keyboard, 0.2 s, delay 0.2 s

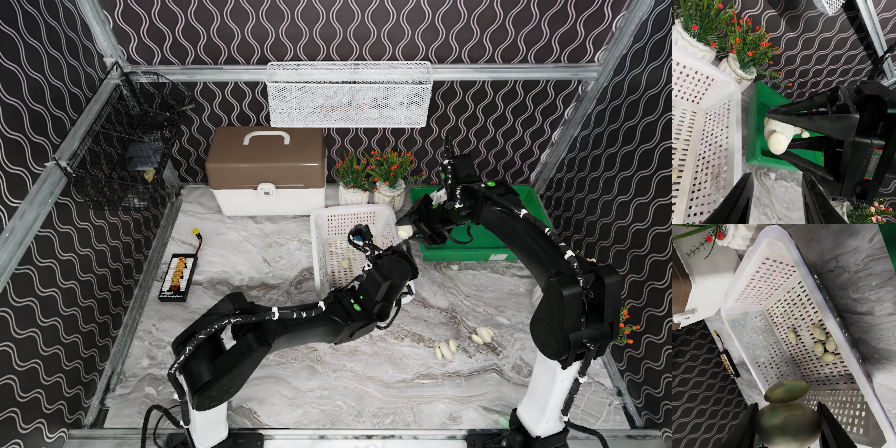R 161 695 549, -56 77 28, 65 63 -42, 42. L 136 682 487, 36 23 90, 69 -72 -9, 37. Camera 884, 0 78 63, 100 0 0

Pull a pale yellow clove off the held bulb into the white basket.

R> x7 L> d5 f4 w14
